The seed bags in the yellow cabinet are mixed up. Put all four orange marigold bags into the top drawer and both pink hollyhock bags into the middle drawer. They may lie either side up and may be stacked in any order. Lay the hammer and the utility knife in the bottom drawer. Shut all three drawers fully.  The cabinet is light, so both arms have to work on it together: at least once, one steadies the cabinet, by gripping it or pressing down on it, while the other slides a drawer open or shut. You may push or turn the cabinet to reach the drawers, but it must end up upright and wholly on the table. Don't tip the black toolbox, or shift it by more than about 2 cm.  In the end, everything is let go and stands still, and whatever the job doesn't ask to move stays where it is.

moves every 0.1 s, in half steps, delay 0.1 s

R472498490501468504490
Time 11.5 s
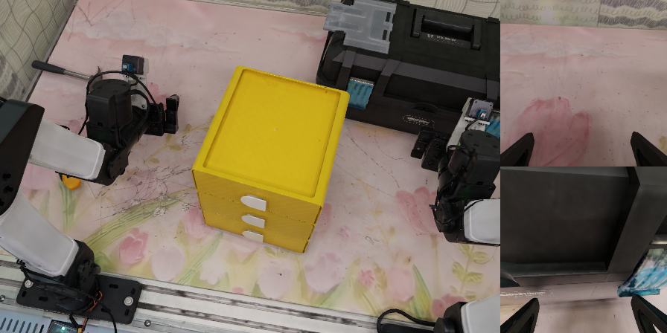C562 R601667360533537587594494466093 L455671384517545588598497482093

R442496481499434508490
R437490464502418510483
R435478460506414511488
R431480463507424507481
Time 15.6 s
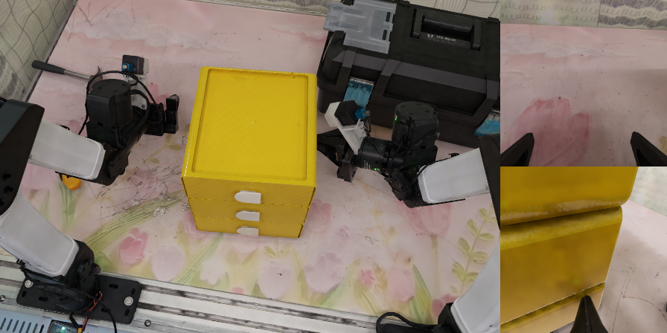C562 R530667355413529541543502590000 L455671384517545588598497482093

R560484407482496499513
R574460393473502498505
R567434386467510495512
R548434369457510495508
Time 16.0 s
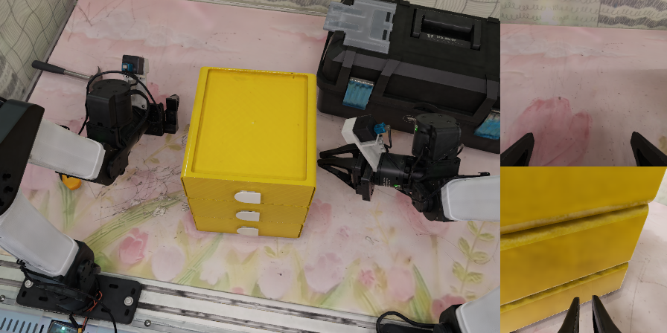C562 R535664343410529533537507593015 L455671384517545588598497482093

R526464348439514486514
R514498338422520478510
R510530334411528464517
R513548340405536451512
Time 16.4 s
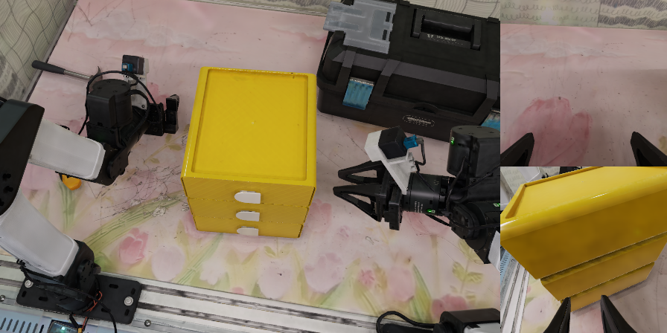C562 R536646319411535528536520591035 L455671384517545588598497482093

R526544370415550441518
R539536403428562433512
R541516451449580433513
R538500494465594437507
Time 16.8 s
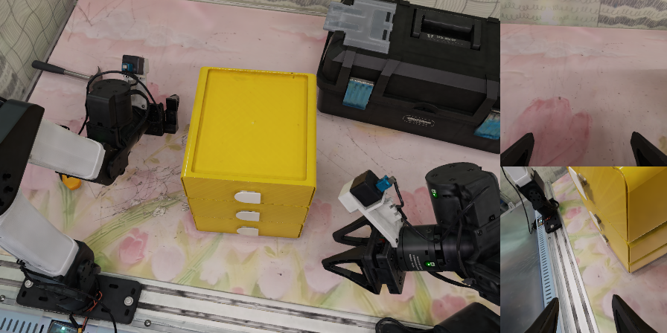C562 R532645292422561513545541580056 L455671384517545588598497482093

R514482538488612451500
R493466570506626465500
R460466579524632484500
R439458585540632500500
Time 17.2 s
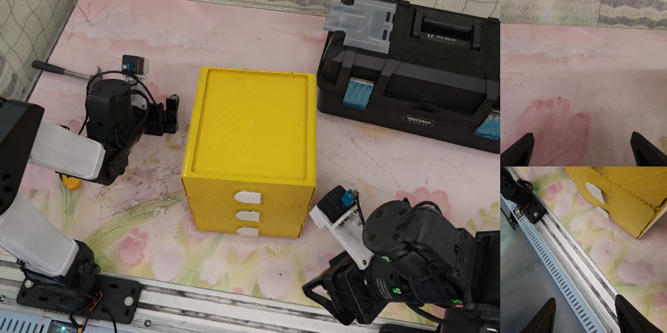C562 R525642285445581521574535558061 L455671384517545588598497482093

R421474574555624511500
R407484566564616520500
R415520564576600518500
R421544565583586515500
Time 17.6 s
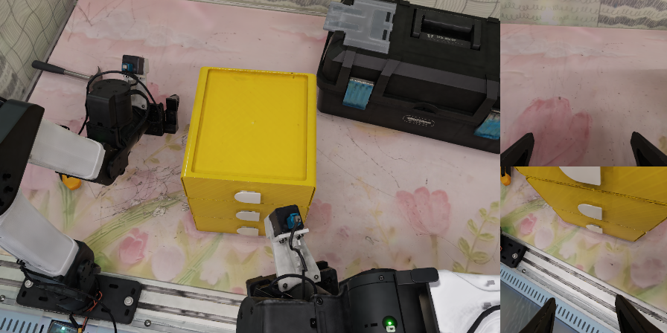C562 R510646285467581548593521529061 L455671384517545588598497482093

R456576580583570501500
R476588587579556489500
R502572589566540485500
R516552585554528481500
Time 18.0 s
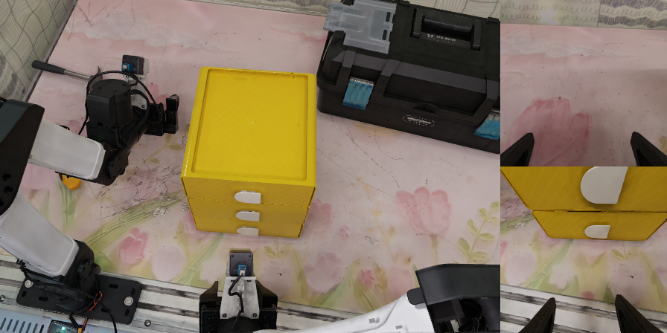C562 R498670288496563577600506500061 L455671384517545588598497482093

R522504573543516489500
R514472561536508494500
R508454547532502499500
R507454543530502497500
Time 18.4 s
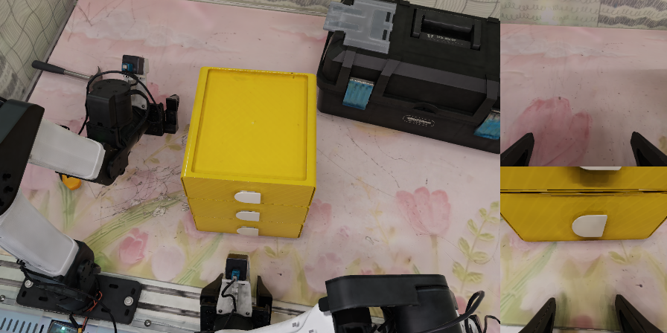C562 R499679293507556582600500491061 L455671384517545588598497482093

R509456541528500496500
R511458541528500496500
R510464537526500496500
R507468529522500496500
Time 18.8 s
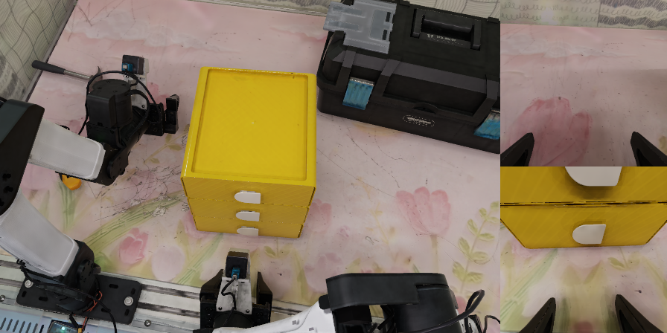C562 R500677295508553584600500490061 L455671384517545588598497482093

R501474520518498497500
R498480512514496500500
R495486507510496500500
R497492505506498501500
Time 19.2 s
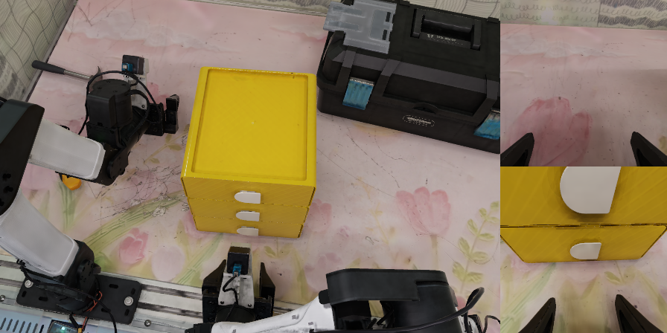C562 R501674298509547588600499490061 L455671384517545588598497482093

hold
hold
hold
hold
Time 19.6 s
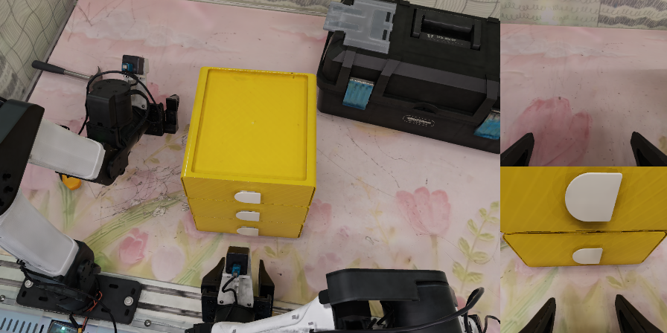C562 R500673298508545589600500491061 L455671384517545588598497482093

R500504498
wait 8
R496504515500498502500
R491506532500494502500
R493506546502494502500
R493496554503494504500
R486482553505492507500
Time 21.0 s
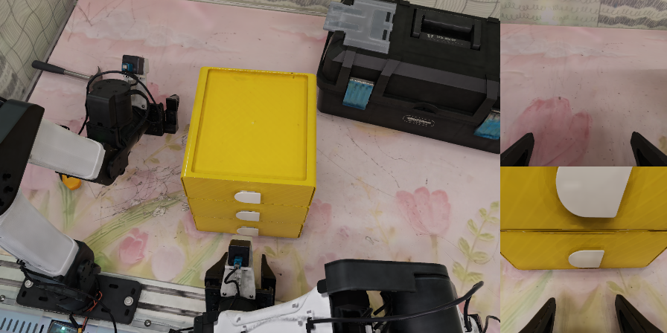C562 R502677302509546589600497491061 L455671384517545588598497482093

R484476551508490509500
R492478552509492507500 L509492482485514508492
R500480553509496505500 L516484463470528515492
R498480537507498505500 L524430462469542519484
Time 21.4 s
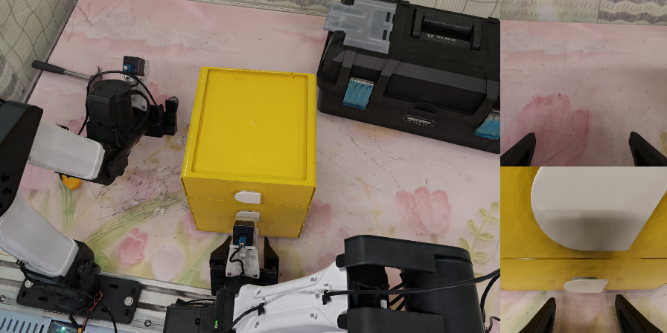C562 R503677310507546589600498493061 L455671382518549586598498481088

R491476522507496505500 L531384467471550521489
R479470532508488509487 L530372463469554521483
R474466553508480513487 L530386449461556524488
R481464572508478515492 L526402435456554527482
